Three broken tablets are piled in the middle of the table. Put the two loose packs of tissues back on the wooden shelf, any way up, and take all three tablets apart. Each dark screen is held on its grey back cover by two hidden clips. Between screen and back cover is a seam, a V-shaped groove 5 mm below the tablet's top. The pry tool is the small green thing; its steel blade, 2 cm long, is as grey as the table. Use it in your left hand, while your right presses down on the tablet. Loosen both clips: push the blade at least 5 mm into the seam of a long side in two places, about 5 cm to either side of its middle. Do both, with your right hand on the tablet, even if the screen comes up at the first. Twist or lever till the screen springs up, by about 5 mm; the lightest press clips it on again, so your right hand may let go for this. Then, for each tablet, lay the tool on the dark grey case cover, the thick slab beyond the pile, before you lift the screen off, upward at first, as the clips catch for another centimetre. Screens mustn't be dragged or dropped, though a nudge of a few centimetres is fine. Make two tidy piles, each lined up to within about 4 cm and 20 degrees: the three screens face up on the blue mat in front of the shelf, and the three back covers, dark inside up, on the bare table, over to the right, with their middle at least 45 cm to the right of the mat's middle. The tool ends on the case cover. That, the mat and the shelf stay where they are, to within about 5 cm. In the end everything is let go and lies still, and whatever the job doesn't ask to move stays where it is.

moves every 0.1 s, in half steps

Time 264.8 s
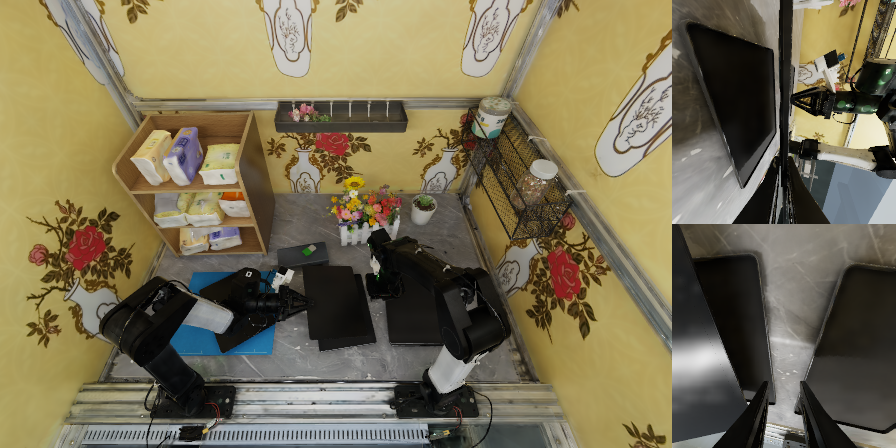C550 R529709352487599498599513511030 L481700345595529512528404505007

hold
L470492500498496501494
L442486498500492503494
L429482495500490503494
R483512497 L421488484498494504494
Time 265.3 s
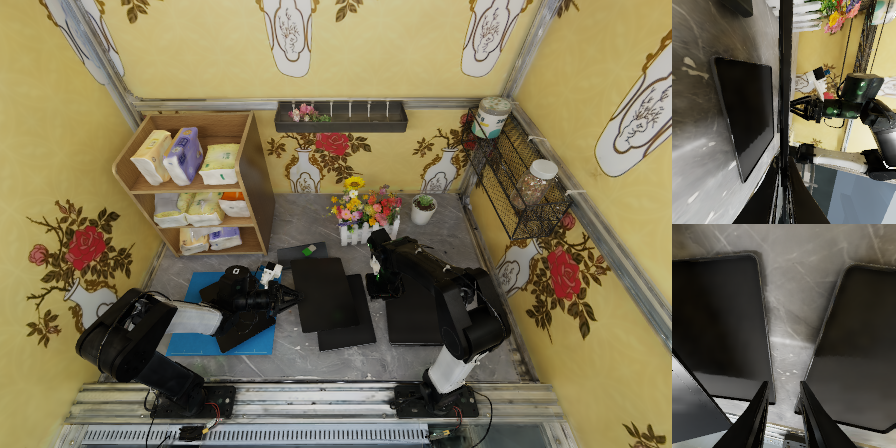C550 R529709352487599498599513511030 L473695348594528520528404505007

R469524495500498500500 L422500471493498508494
R464530494 L426508467490500507494
R464538494 L426508463489500508494
R472548493 L423510460488502507494
